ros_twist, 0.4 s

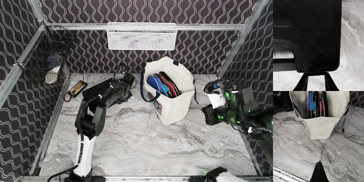R 225 -222 332, 61 22 -76, 34 -94 0, 0. L 474 148 63, 39 12 -91, 56 -82 13, 31. Camera -119 61 888, 62 -1 -78, 0 -100 1

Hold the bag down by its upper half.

right_twist: {linear: {x: 0.000, y: 0.000, z: 0.000}, angular: {x: 0.00, y: 0.00, z: 0.00}}
right_gripper: {position: 0.001}
left_twist: {linear: {x: -0.001, y: -0.002, z: -0.001}, angular: {x: -0.01, y: -0.01, z: 0.01}}
left_gripper: {position: 0.046}
